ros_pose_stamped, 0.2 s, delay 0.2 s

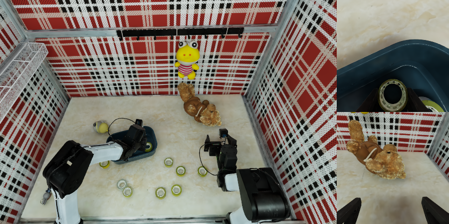R 383 -299 113, 97 -4 -24, -3 -100 4, 86. L 428 86 29, 67 -10 -74, -19 -98 -4, 38. Camera -101 -70 904, 63 1 -78, -1 -100 -1
right_pose: {position: {x: 0.3834, y: -0.2986, z: 0.1126}, orientation: {x: 0.788, y: 0.001, z: 0.615, w: 0.025}}
right_gripper: {position: 0.0864}
left_pose: {position: {x: 0.4276, y: 0.0863, z: 0.0293}, orientation: {x: 0.927, y: -0.096, z: 0.362, w: 0.016}}
left_gripper: {position: 0.0380}

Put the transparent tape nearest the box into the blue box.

right_pose: {position: {x: 0.3835, y: -0.2986, z: 0.1128}, orientation: {x: 0.788, y: 0.001, z: 0.615, w: 0.025}}
left_pose: {position: {x: 0.4310, y: 0.0783, z: 0.0335}, orientation: {x: 0.923, y: -0.102, z: 0.369, w: 0.036}}
left_gripper: {position: 0.0266}
